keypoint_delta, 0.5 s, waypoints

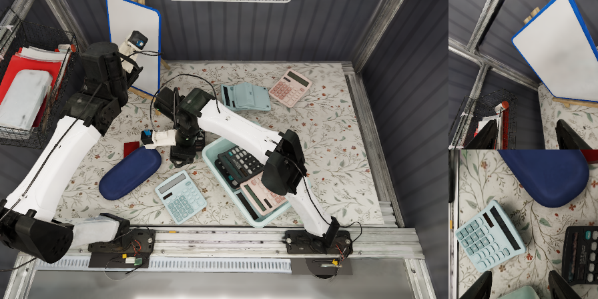R -144 727 354, -34 93 -14, -7 13 99, 55. L -292 500 532, -30 27 92, 63 78 -2, 58. Camera 870, 0 89 46, 100 0 0

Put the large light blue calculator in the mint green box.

R487556527519460433486497427 L501504500503507499498499501
